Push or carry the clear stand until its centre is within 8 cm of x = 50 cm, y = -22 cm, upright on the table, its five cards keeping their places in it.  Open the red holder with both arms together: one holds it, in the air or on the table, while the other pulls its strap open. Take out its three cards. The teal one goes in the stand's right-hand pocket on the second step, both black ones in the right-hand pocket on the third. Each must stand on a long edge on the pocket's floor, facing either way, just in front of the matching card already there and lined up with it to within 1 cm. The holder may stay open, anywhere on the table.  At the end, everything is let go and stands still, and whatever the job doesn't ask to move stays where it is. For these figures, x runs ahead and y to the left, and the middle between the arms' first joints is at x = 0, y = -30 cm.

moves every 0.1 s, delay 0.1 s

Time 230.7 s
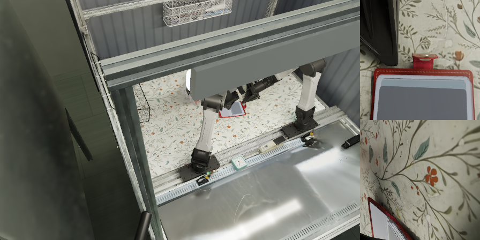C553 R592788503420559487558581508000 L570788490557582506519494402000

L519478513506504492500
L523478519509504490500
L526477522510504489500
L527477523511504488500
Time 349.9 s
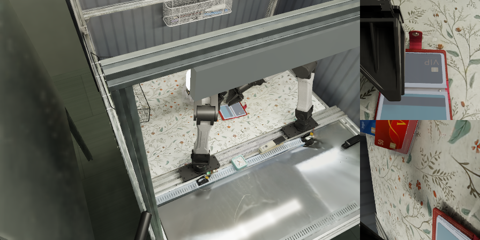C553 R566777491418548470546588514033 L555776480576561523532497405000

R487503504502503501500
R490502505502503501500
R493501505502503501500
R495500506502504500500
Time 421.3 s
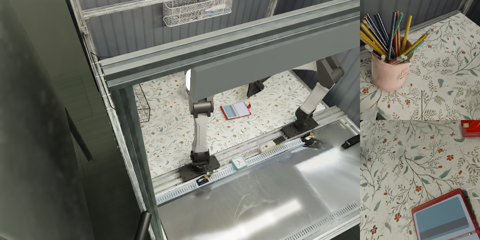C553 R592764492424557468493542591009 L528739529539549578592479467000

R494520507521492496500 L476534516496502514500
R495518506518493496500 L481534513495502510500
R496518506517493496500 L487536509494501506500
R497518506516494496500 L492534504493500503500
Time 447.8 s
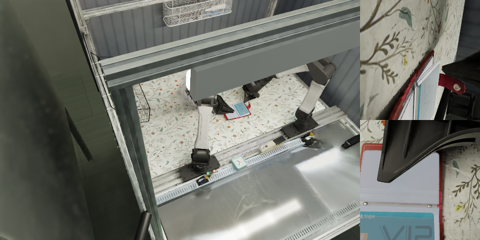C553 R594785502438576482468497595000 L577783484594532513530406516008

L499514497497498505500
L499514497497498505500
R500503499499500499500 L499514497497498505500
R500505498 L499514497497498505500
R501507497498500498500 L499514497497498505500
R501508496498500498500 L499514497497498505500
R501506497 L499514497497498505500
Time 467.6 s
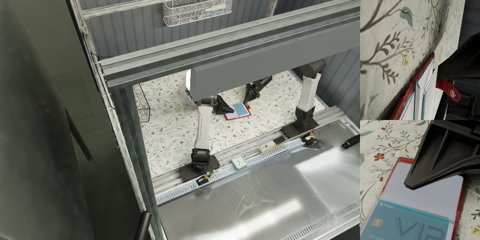C553 R592787500429554455446499584000 L577783484594532513530406516008

R495500488498497500500 L499514497497498505500
R495500488498497501500 L499514497497498505500
R495500488498497501500 L499514497497498505500
R495500488498497501500 L499514497497498505500
R496500488498497501500 L499514497497498505500
R496500488498497501500 L499514497497498505500
R496500488498497501500 L499514497497498505500
R496500488498497501500 L499514497497498505500
R496500488498497501500 L499514497497498505500
R497501490498498501500 L499514497497498505500
R498502491 L499514497497498505500
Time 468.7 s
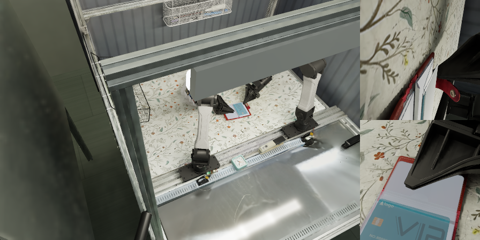C553 R592787500430555455445499584000 L577783484594532513530406516008

R498503493498499500500 L499514497497498505500
R499504494 L499514497497498505500
R500505496 L499514497497498505500
R500506497499500500500 L499514497497498505500
R500506497 L499509498499498504500
R500506497 L499504500500498504500
R500506497 L499499501502498504500
R500506497 L499494503503498504500
R500506497 L499494503503498504500
R500506497 L499494503503498504500
R501506497 L500494503504498503500
R501506497 L500495506504497505500
R501506497 L501496509504495507500
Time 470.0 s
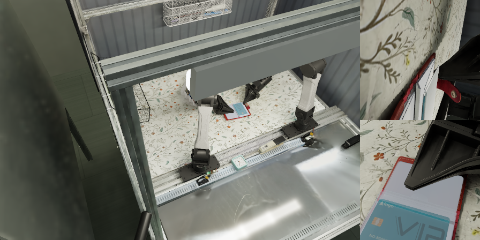C553 R592787500429554455445498584000 L577783484593533513531406516008

R501506497 L501496509504495507500
R501506497 L501496511504495508500
R501506497 L502497514504494509500
R501506497 L501496514505495508500
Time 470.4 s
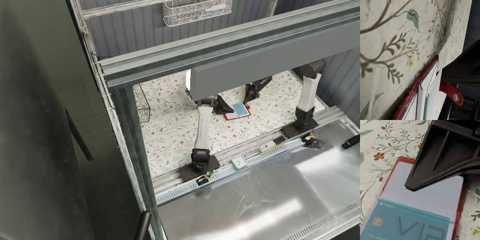C553 R592787500429554455445498584000 L577784484592536515533408519008

R501506497 L502497516505494509500
R501506497 L502497519506493510500
R501506497 L502497519506494509500
R501506497 L502496518507495508500
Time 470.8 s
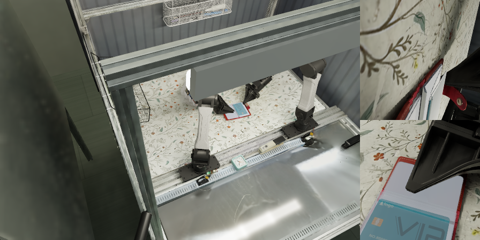C553 R592787500429554455445498584000 L577784485590540516536409522008

R501506497 L501496517508496507500
R501506497 L500495515508496506500
R501506497 L500495515508496506500
R501506497 L500495515508496506500
R501506497 L500495515509497505500
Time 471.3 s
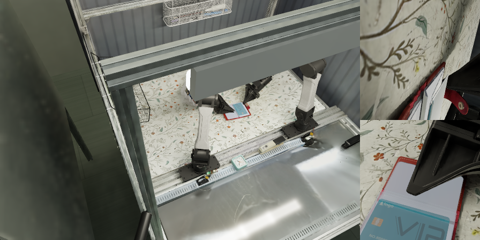C553 R592787500429554455445498584000 L578784486589542517538410523008

R501506497 L500495515509497505500
R501506497 L500495515509497505500
R501506497 L500495515509497505500
R501506497 L500495515509497505500
R501506497 L500495515509497505500
R501506497 L500495515509497505500
R501506497 L500495515509497505500
R501506497 L500497511507498504500
R501506497 L500498507505498503500
R501506497 L500499503503499501500
R501506497 L501501500501500500500
R501506497 L501495501502500500500
R501506497 L501490503504500500500
R501506497 L501486504506500500500
R501506497 L501481505507500500500
R501506497 L501481505507500500500
R501506497 L501482505507500500500
R502506497 L501482505507500500500
R502506497 L501482505507500499500
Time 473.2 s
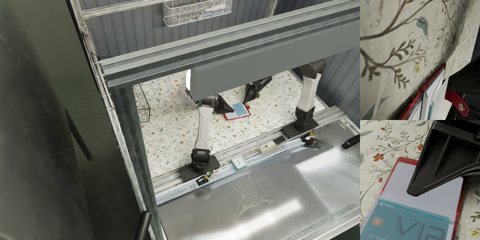C553 R592787500429554455445498584000 L578785486589542517538411524008

R502506498 L501482505507500499500
R502506498 L501482505507500499500
R503506498 L502482504507501499500
R505506498499500496500 L502485503505501498500
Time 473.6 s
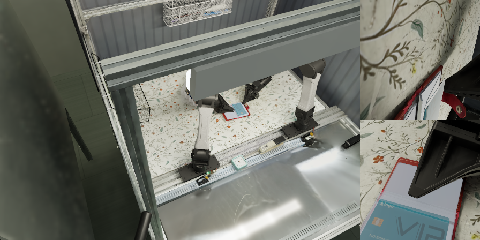C553 R591787500428552454445497583000 L578783486588543519539411522008

R506506499499501496500 L502490501503501498500
R506506499499501496500 L502496499
R506505499499501496500 L502499498
R506505499499501496500 L502499498
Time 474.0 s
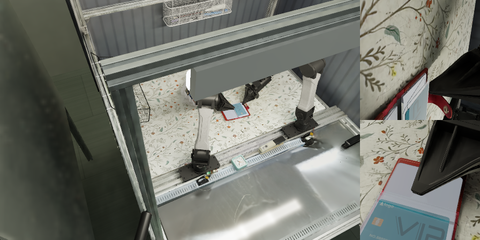C553 R591787500428552454445497583000 L578780488588542521539409518008

R505505499499501496500 L501499498
R505505499499501497500 L501499498
R505504499499501497500 L501500498
R505504499499500497500
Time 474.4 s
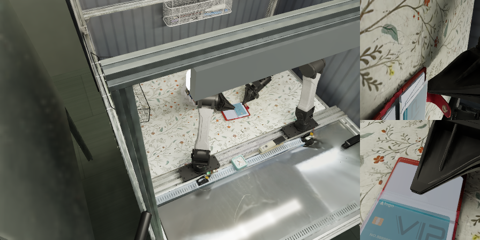C553 R591787500428552454445498583000 L578780487589541520538409517008

R505504499499500497500
R504504500
R504503500
R504503500
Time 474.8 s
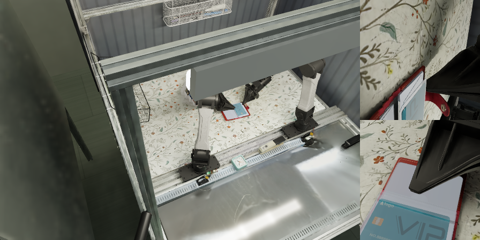C553 R591787500428552454445498583000 L578780487589541520538409518008

R504503500 L499502501501499501500
R504503500 L499502503502498502500
R504503500 L499502505504497503500
R504503500 L499501507505496504500
R504503500 L499500509506496504500
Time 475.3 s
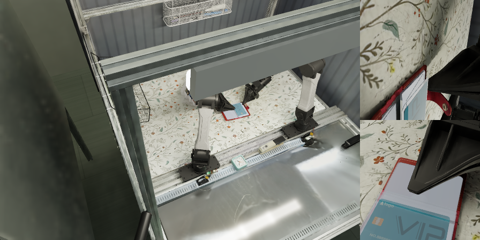C553 R591787500428552454445498583000 L578781487589541520538409517008

R504503500 L498499511506495505500
R504503500 L498497511506496504500
R504503500 L498496510505496503500
R504503500 L499496508504497503500
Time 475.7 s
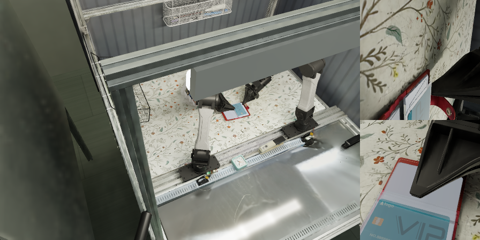C553 R591787500428552454445498583000 L578781488588542523539409516008

R504503500 L499497506503497503500
R503503500 L499496506503498502500
R503503500 L498496505503498502500
R504503500 L498496505503498502500
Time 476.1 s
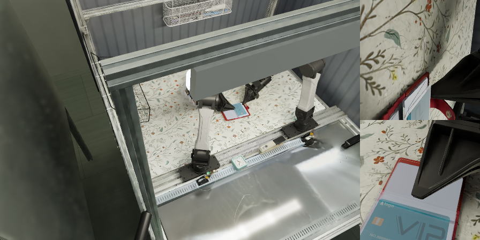C553 R591787500428552454445498583000 L578781488587543525540410515008

R504503500 L498498504
R503503500 L499500502
R504503500
R504503500
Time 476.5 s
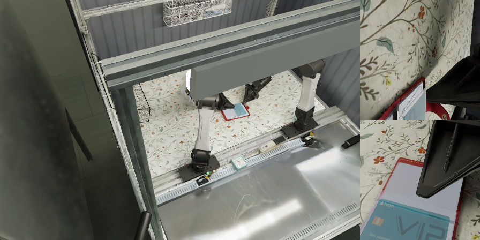C553 R591787500428552454445498583000 L578780490586543527541410513008

R504503500
R504503500
R503503500
R504504499 L500504499498500500500
R504505499500500497500 L500508498497500500500
R504505499500500497500 L500508498
R504506499499500497500 L499510497496500500500
R504506499499500497500 L499513496495500500500
R504507499499500497500 L500514496495501500500
R504507499500500496500 L500517495494501500500
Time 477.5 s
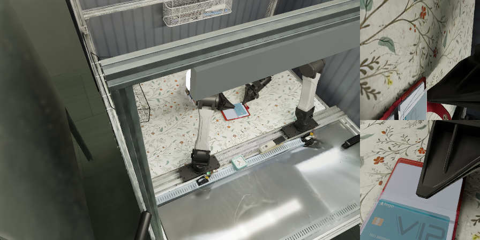C553 R591787500428552454445498584000 L578780490586544527541410513008

R504507499500500496500 L500520494493501500500
R504507499500500496500 L499518495494500500500
R504507499500500496500 L499515496495500500500
R504507499500500496500 L500512497496500500500
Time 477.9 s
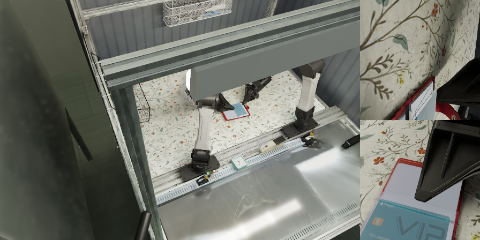C553 R591787500428551453445499584000 L578783489586545526542411516008

R504507499500500496500 L500511497496501500500
R504507499500500496500 L500511497496501500500
R504507499500500496500 L500511497496500500500
R504507499500500496500 L500510497496500500500
R504507499500500496500 L500508498497500500500
R504507499500500496500 L500504499
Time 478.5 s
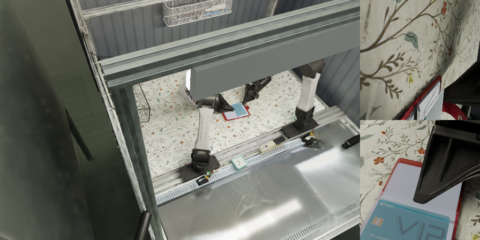C553 R591787500428551453445499584000 L578785488586545525542411518008

R504507499500500496500
R504507499500500496500
R504507499500500496500
R504507499500500496500
R504507499500500496500
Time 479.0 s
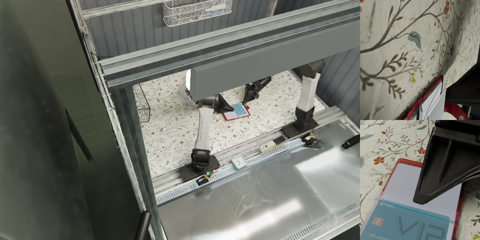C553 R591787500428551453445499584000 L578785488586545525542411518008

R504507499500500496500
R504507499500500496500
R504507499500500496500
R504507499500500496500
R504507499500500496500
R504507499500500496500 L501502499
R504507499500500496500 L502503498499501500500
R504507499500500496500 L504503497
R504507499500500496500 L506503496499502500500
R504507499500500496500 L507503495
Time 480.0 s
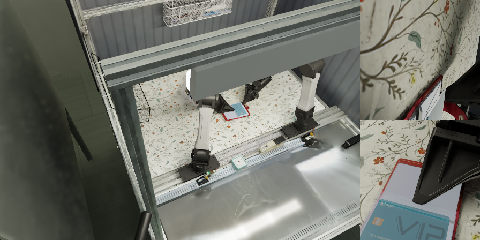C553 R591787500428551453445499584000 L578785488586544524541411519008

R504507499500500496500 L508503494500503501500
R504507499500500496500 L510503493500503501500
R504507499500500496500 L510503492500503501500
R504507499500500496500 L508503493
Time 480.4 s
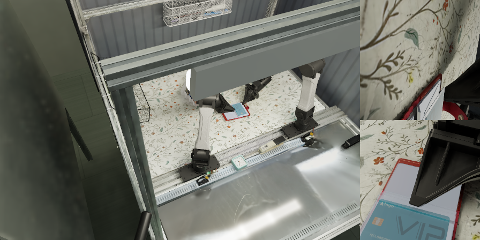C553 R591787500428551453445499584000 L579785488587544523541411518008

R504507499500500496500 L505503495
R504507499500500496500 L503502496
R504507499500500496500 L502502496
R504507499500500496500 L502502496
R504507499500500496500 L502502496
R504507499500500496500 L502502496
R504507499500500496500 L502502497
R504507499500500496500 L501502497
R504507499500500496500 L501502497
R504507499500500496500 L501502497
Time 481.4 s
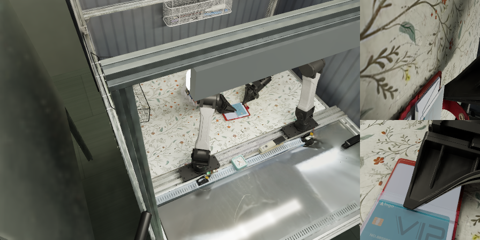C553 R591787500428551453445499584000 L581785487587544522541411517008

R504507499500500496500 L501502497
R504507499500500496500 L501502497
R504507499500500496500 L501502497
R504507499500500496500 L501502497
R504506499500500496500 L501502497
R504507499500500496500 L501502497
R505507499500500496500 L501502497
R505508498500500496500 L502502496
R505508498500500496500 L502502496499501501492
R505508498500500496500 L502502497499501501492
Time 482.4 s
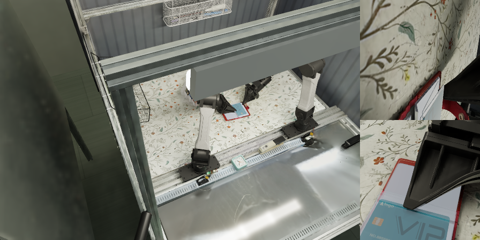C553 R591787500428551453445499584000 L581786487587545522542411517001

R505508498500500496500 L501501497
R505508498500500496500 L501500497
R505508498500500496500 L501500497
R505508498500500496500 L501500497
R505508498500500496500 L501500497
R505508498500500496500 L501500498
R505508498500500496500 L501500498
R505508498500500496500 L501500498
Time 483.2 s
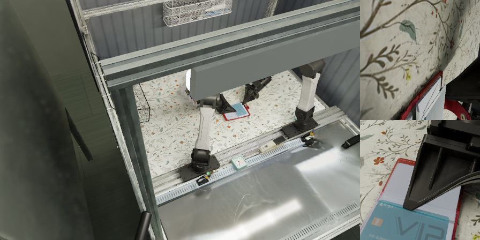C553 R591787500428551453445499584000 L581786487587545522542411517001

R505508498500500496500 L501500498
R505508498500500496500 L501500498
R505508498500500496500 L501500498
R505508498500500496500 L501500498
R505508498500500496500 L501500498
R505508498500500496500 L501500498
R505508498500500496500
R505508498500500496500
R505508498500500496500
R505508498500500496500
R505508498500500496500 L497499497
R505508498500500496500 L494499497
R505508498500500496500 L491498496499500498500
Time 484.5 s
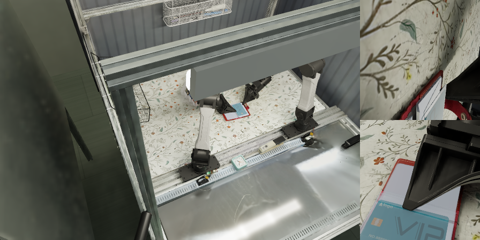C553 R591787499428551453445499584000 L581786486587545521542411517001

R505508498500500496500 L488497495
R505508499500500496500 L486496494500499497500
R505508499500500496500 L483495494500499496500
R505508499500500496500 L484496494499499496500
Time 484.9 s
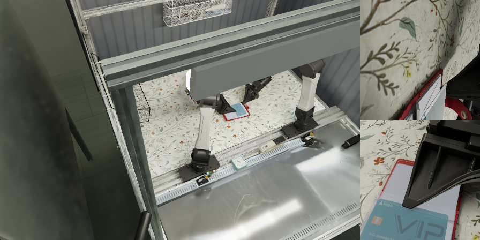C553 R591787499428551453445499584000 L580786486587545521542411516001

R505508499500500496500 L485495495500500495500
R505508499500500496500 L486494495500500495500
R505508499500500496500 L486494495500500494500
R505508499500500496500 L487494495499500495500
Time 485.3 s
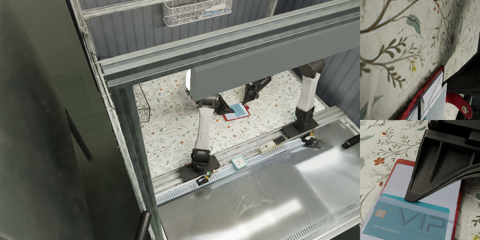C553 R591787499428551453445499584000 L578786485588543521541410515001

R505508499501500496500 L488494496499499495500
R505508500501500495500 L489494496499499496500
R505508500501500495500 L489494497499499496500
R505508500501500495500 L489494497498499496500
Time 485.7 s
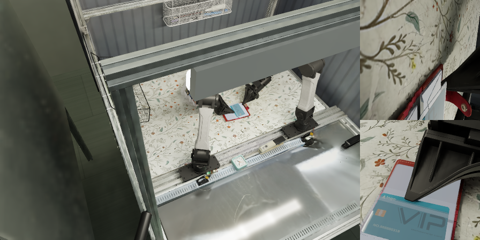C553 R591787499428550453445499583000 L578786484588542521540409514000

R505508501501500495500 L490494498498499497500
R506508501502500495500 L491495499498499497500
R506508501502500495500 L493495500
R506508502502501495500 L494495501
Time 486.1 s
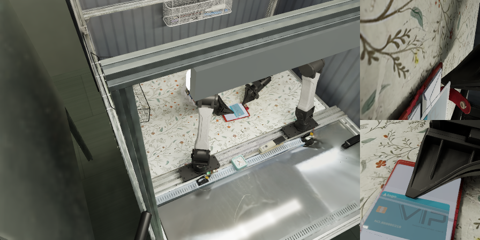C553 R591787499428550452445500583000 L577785483589541520538409516000

R506508502502501495500 L495496501
R506508502502501495500 L497496502
R506508502502501495500 L500496505503499500500
R506508502502501495500 L502497508505499501500
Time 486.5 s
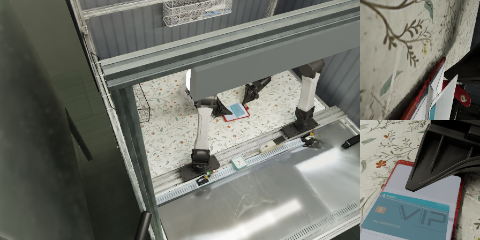C553 R591787499428550452445500583000 L575785482590539519536409520000

R506508502502501495500 L502497508505499501500
R506508502502501495500 L502497508505499501500
R506508502502501495500 L502497508505499501500
R506508502502501495500 L501497508505499501500
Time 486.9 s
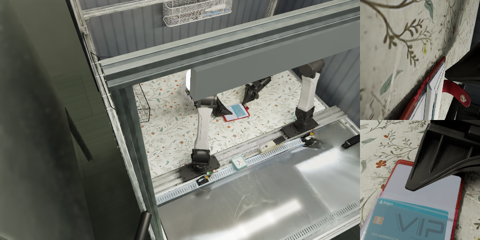C553 R590787499428550452445500583000 L575785482590539519536409520000

R506508502502501495500 L500497508504499501500
R507508502502501495500 L501497506503499501500
R507508502502501495500 L501497504
R507508502502501495500 L501497502
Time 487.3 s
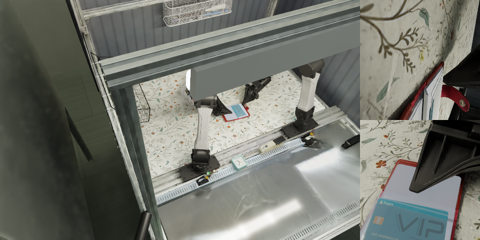C553 R590787499428550452445500583000 L575785484589540522537409517000

R506508502502501495500 L501497500
R506508502502501495500 L502497499
R506508502502501495500 L502497499
R506508502502501495500 L501498499
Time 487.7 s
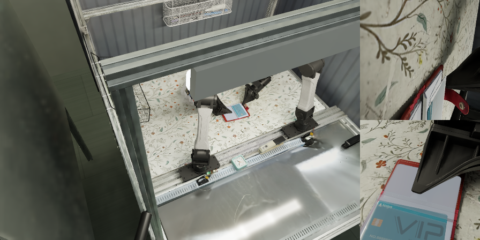C553 R590787499428550452445500583000 L575785484589541523538409517000

R506508502502501495500 L501498499
R507508502502501495500 L501498499
R507508502502501495500 L501498499
R507508502502501495500 L501498499
R506508502502501495500
R506508502502501495500
R506508502502501495500 L502499502500501500514
R506508502502501495500 L504501504499501501507
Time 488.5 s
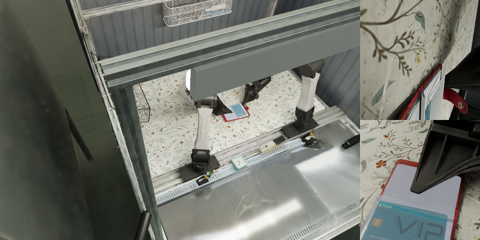C553 R590787499428550452445500583000 L575785484589540522537409516000

R506508502502501495500 L505502505499501502507
R507508502502501495500 L505507505498500504500
R507508502502501495500 L504511504497499505510
R507508502502501495500 L503513504496498506505
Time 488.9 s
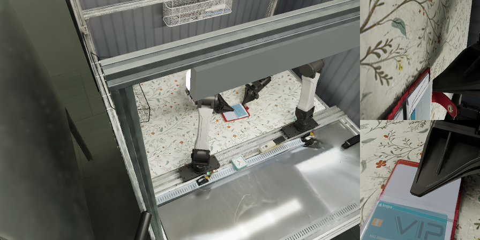C553 R590787499428550452445500583000 L577782486590539521537408514005

R506508502502501495500 L501514503496498506500
R506508502502501495500 L499514502496498505500
R506508502502501495500 L497515500496498504500
R506508502502501495500 L497515499496498504500
